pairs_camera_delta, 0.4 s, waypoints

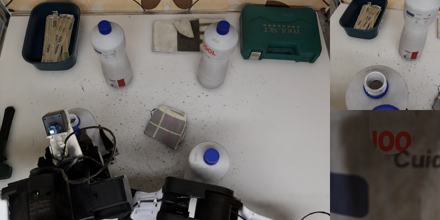R -201 66 763, -38 -89 23, 92 -36 13, 77. L -176 52 597, -18 -58 79, 98 -20 8, 30. Camera 854, -1 -40 -92

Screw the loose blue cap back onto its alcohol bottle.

R: position x=+2 y=-1 z=+1 rotation rx=-0.4 ry=+0.2 rz=+0.5 grip=-17 | L: position x=-15 y=-30 z=+20 rotation rx=-6.0 ry=-2.8 rz=-11.0 grip=-17
